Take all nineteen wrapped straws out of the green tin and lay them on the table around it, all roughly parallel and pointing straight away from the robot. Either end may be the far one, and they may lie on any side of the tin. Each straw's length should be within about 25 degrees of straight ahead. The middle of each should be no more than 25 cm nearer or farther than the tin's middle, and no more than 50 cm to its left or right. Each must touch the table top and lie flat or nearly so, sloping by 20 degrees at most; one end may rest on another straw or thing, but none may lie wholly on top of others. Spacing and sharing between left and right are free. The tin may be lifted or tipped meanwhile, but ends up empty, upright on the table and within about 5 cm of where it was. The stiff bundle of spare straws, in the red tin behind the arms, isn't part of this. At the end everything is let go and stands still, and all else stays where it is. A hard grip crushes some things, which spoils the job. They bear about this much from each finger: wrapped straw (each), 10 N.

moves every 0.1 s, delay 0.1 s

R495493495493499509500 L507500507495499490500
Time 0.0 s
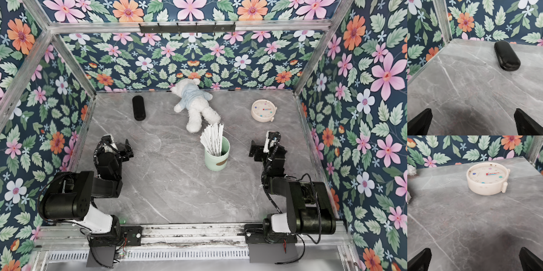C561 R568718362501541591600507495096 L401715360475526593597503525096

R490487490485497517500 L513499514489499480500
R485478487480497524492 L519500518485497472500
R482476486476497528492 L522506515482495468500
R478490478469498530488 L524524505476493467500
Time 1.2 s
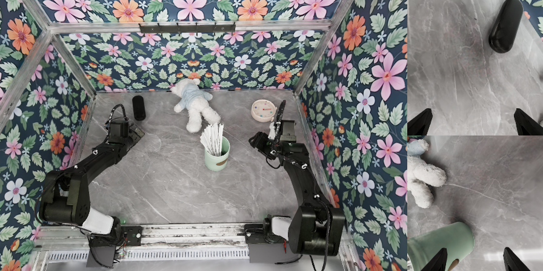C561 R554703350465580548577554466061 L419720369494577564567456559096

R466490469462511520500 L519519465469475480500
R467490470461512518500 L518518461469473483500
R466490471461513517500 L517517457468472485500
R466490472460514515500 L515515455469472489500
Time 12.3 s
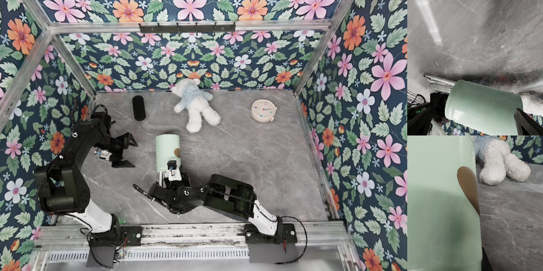C561 R474726337504533594599486500010 L428712340549587501498500600096

R499486542504505503491
R496485545503503504491
R489485545503501505491
R487485541503500506491
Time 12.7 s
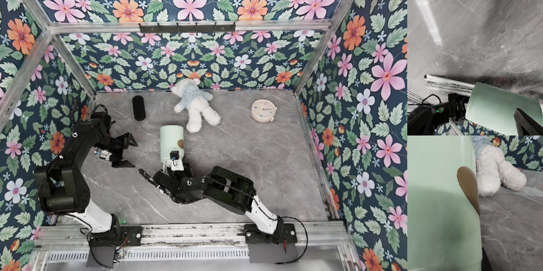C561 R477726349510531595598483496010 L428712340549587501498500600096

R486484545504499507491
R489484550505500507491
R488484547505500507491
R489483548506500507491
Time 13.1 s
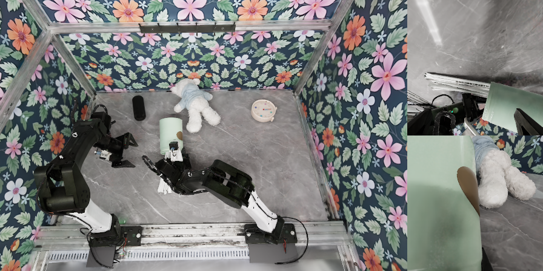C561 R476726358509531595598482496010 L428712340549587501498500600096

R489483546507499507491
R489482545508499507491
R490482535507499507491
R490482531507499507491
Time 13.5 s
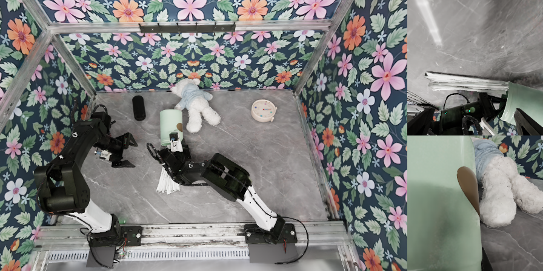C561 R475726370509529595598483496010 L428712340549587501498500600096

R490482528507499507491
R490482528508499508491
R492481527507500508491
R494481526507500508491
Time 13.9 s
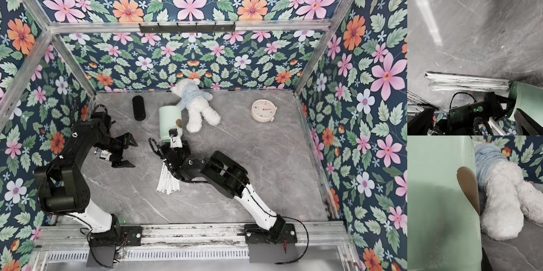C561 R474726376508527596598482496010 L428712340549587501498500600096

R493481524507500508491
R493481523507500508491
R493481523507500509491
R493481523507500509491
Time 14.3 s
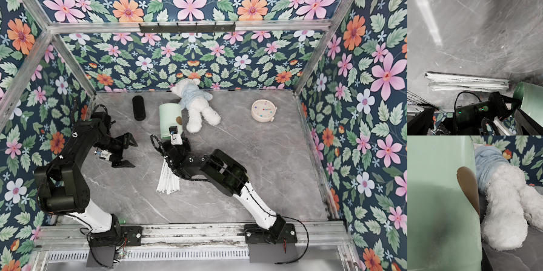C561 R474725379508526596598482497010 L428712340549587501498500600096

R494481520507501509491
R494481517507501508491
R494481514506501508491
R494481513506501508491
